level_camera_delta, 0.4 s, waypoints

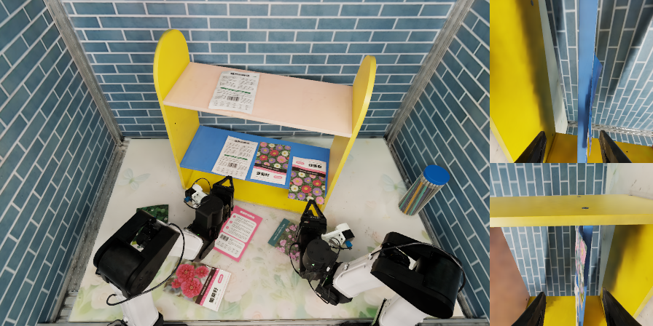R 198 725 429, 13 0 99, -1 100 0, 54. L -46 750 531, 25 17 95, 5 -99 16, 52. Camera 882, 1 77 64, 100 -1 0

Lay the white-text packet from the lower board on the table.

R497507533498497497501 L511502554504499499484
